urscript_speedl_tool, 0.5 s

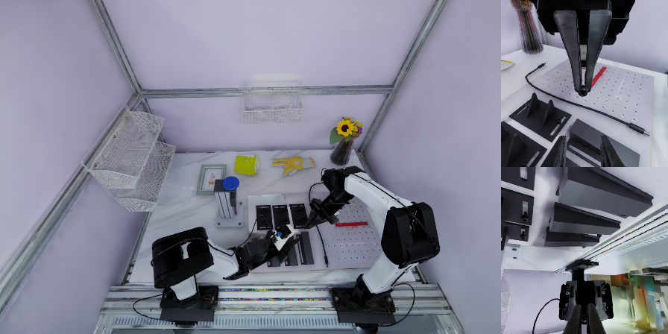R 200 723 327, -61 71 -36, 48 -2 -88, 3. L 139 743 292, 85 18 49, 50 -1 -87, 30. Camera 879, -2 76 65, 100 3 0

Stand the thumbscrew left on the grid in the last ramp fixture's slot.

speedl(in_tool([-0.003, 0.001, 0.000, -0.01, -0.01, 0.02]), a=5) # right
rq_move(255) # right
speedl(in_tool([-0.038, 0.000, 0.018, -0.01, -0.01, 0.01]), a=5) # left
rq_move(175) # left
